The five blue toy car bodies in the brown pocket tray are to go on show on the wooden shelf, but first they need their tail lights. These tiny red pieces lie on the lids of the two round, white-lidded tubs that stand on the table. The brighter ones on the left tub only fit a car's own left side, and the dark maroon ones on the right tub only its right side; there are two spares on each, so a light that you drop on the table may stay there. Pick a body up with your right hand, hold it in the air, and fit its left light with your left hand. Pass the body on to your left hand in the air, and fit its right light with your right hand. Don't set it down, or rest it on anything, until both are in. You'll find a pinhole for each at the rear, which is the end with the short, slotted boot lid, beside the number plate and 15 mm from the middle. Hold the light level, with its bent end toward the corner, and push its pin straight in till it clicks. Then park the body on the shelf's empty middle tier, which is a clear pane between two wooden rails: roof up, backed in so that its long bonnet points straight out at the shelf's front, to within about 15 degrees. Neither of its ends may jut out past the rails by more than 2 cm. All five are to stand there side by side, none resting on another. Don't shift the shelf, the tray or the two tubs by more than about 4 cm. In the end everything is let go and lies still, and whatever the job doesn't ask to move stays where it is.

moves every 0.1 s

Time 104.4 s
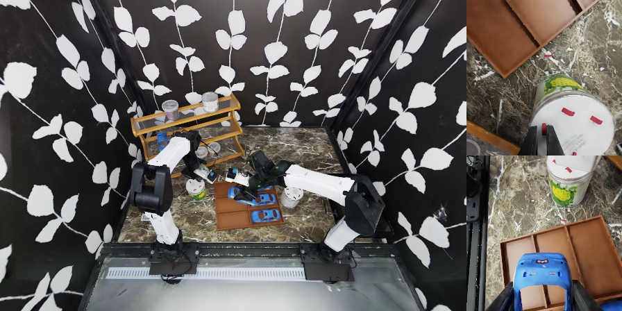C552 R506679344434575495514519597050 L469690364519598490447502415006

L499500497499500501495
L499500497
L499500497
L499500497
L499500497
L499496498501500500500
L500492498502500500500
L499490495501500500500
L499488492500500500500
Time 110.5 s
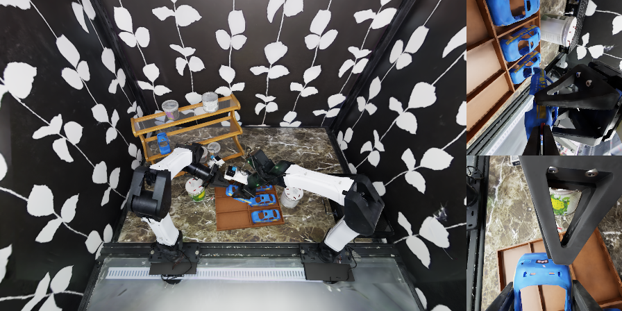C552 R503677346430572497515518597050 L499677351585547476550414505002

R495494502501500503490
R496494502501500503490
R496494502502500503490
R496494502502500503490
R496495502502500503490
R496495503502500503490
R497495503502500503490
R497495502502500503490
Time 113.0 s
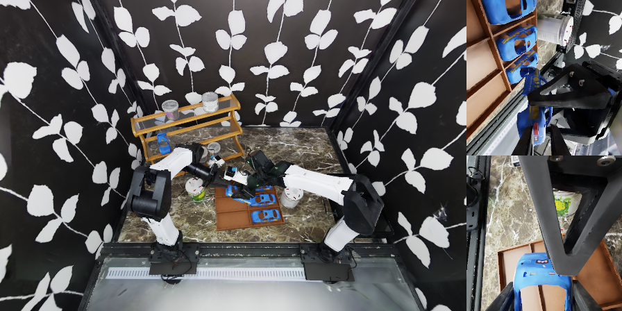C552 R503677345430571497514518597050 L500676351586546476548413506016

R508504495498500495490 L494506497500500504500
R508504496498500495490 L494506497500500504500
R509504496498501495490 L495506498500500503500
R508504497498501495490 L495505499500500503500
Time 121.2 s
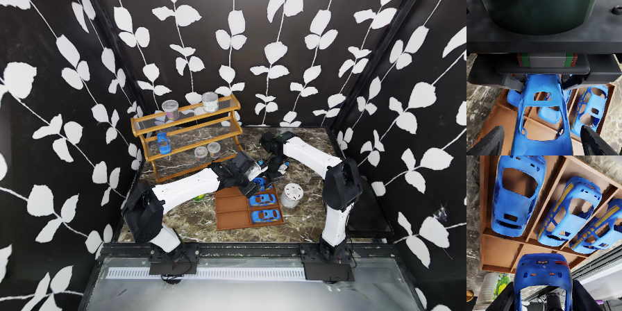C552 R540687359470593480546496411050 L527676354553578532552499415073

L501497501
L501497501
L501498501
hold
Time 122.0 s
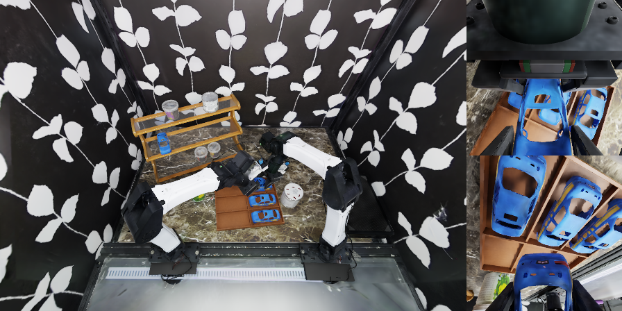C552 R540687359470593480546496411050 L528675355554578533552499415052

L500501499499500500460
L500501499499500500460
L500500499499500500460
L500500499499500500460
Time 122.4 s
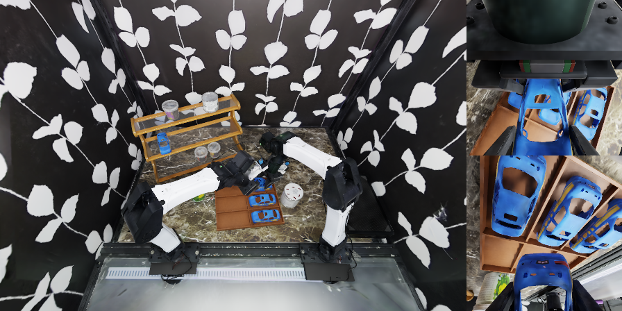C552 R540687359470593480546496411050 L528675355554578533552499415050

R500500500500500500516
R500500500500500499516
R500500500501500499515
hold
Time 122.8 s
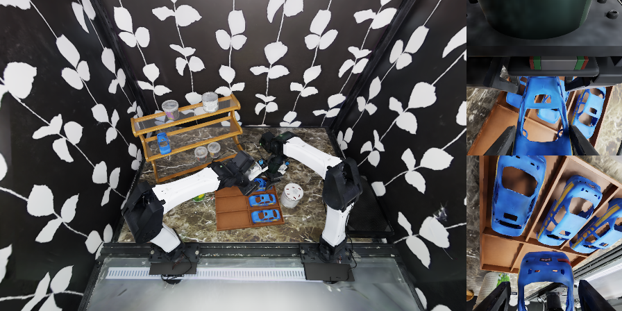C552 R539687359470593480546496411065 L528676354554579531552498415050

L501499501
L501498502
R503499500500499499500 L501498502
R506498500 L500498502
R512494502499498499500
R518491505498497499500
R527484511500494499500 L504498499500501498490
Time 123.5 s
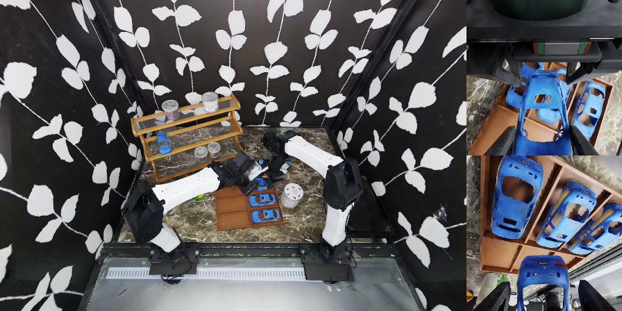C552 R543686360470593479546495412065 L528676354554578531552498415050

R532480516502490499500 L507496497500503496490
R543479516511472499500 L505489495496508486490
R552481513519455498500 L503482493492512476490
R553487501521439496500 L495477494492515468490
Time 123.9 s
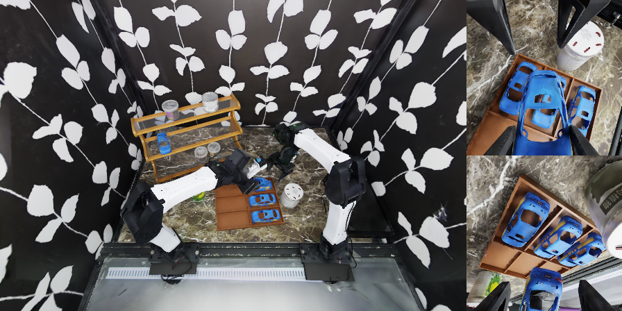C552 R555682368474595482565504424065 L528674355564573524548487413050

R551487493523430495500 L490472491494518464490
R547490484520424494500 L491467487499522461490
R545494481517422492500 L492463484503524460490
R542499482512420492500 L489459481510527460490
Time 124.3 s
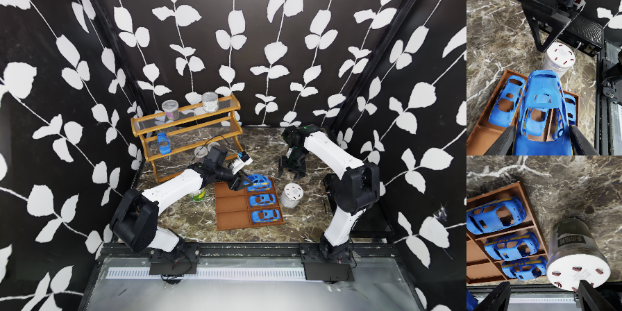C552 R566681363490599486599508485065 L522669355587549512530469410050

R542502484509420491500 L485454479516528460490
R537503487506427492460 L479455478520526464490
R533503487504435493460 L475459478521523469490
R523504491503455495471 L480471480517517479490
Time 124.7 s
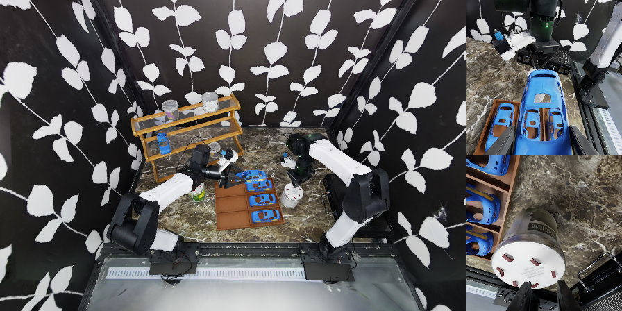C552 R575684357506599486587502550024 L515659354598519501506475403050

R515506495503472497492 L486483483512512487490
R508504500503485499500 L493491485507508492490
R504502502503492500500 L496497486504506495490
R502497503504496501500 L496499489502504497490
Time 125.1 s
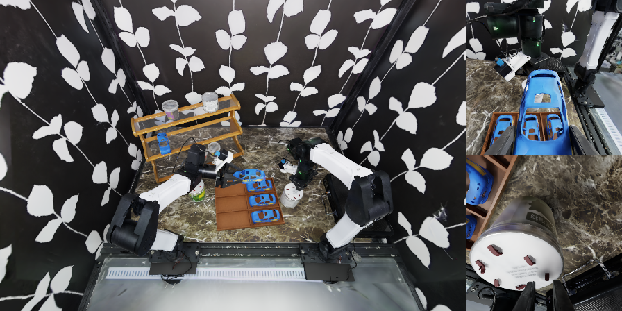C552 R577687355510599487577500564018 L514656352599511496498483402050

R502496502503498501500 L496499490501503498490
R501495501503499501500 L496500491501502498490
R501494501503499501500 L496500491
R501494501503499501500 L497500493
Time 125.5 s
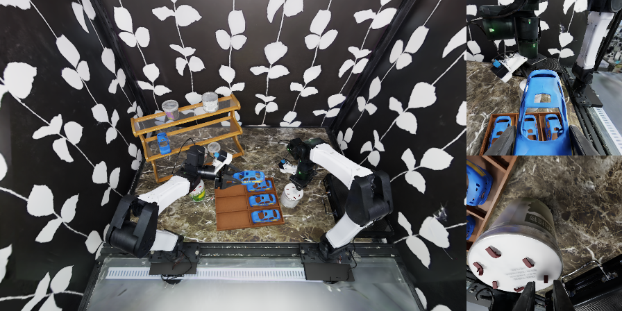C552 R577687355510599488577500564018 L513656351599510495496484401050

R501494501 L499499496
R501495500
R501497500
hold
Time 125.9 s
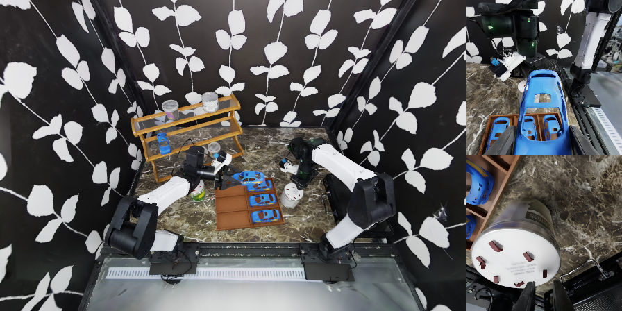C552 R577686355509599490576499565018 L513656350599509494495484401050

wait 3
R501503499498500499500
R502506498496501497500
R503509498495501497500
R503513498493501497500
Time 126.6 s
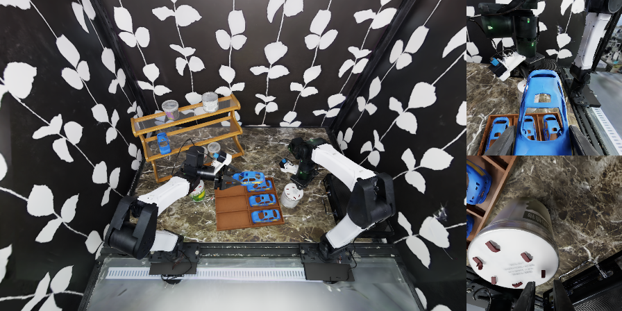C552 R578686356510599490576499565018 L513656350599509494495484401050

R502513497493501497500
R501512497494501497500
R501508497495501498500
R500506498496501498500
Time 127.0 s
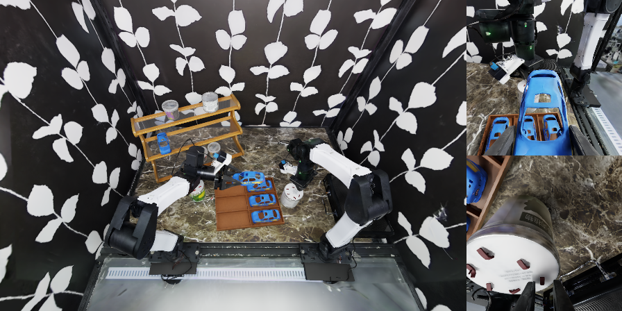C552 R578688355512598487576500565018 L513656350599509494495484401050

R500506498496501498500
R500506498496501498500
R500505498497501499500
R500503498
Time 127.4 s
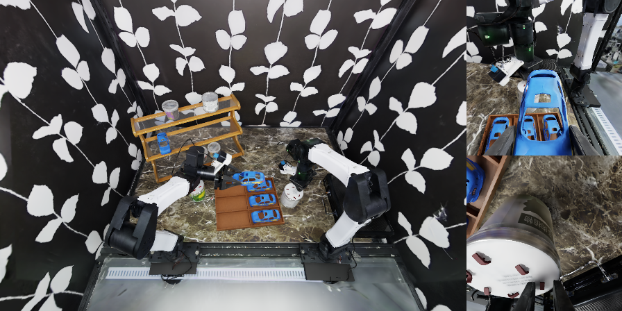C552 R578689355513598485576500565018 L513656350599509494495484401050

R500501498
R500501498
R500501498
hold
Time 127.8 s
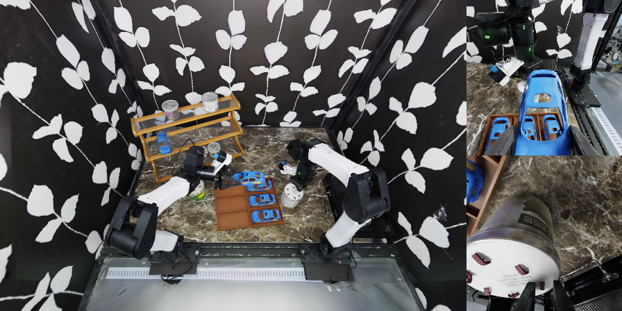C552 R578689355513598485577500564018 L513656350599509494495484401050

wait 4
R500500499
R500500500
R500500500500500499495
R500500500500500500495
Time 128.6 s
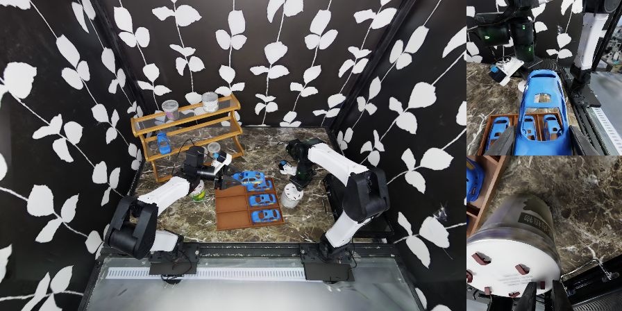C552 R579689355513598484577501564015 L513656350599509494495484401050

R500500501501500500494
R500500502501500500495
R500500502501500500495
R500500502502500500495
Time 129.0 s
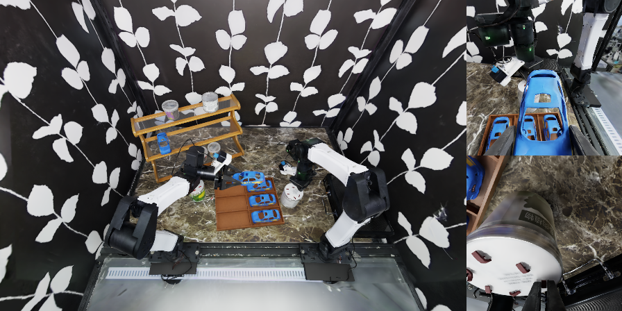C552 R579689355513598483577501564006 L513656350599509494495484401050

R500500503502500500495
R499500503
R499500503
R499500503
R500500503
R500496503503500501507
R499492503505500502500
R500490500504499501500
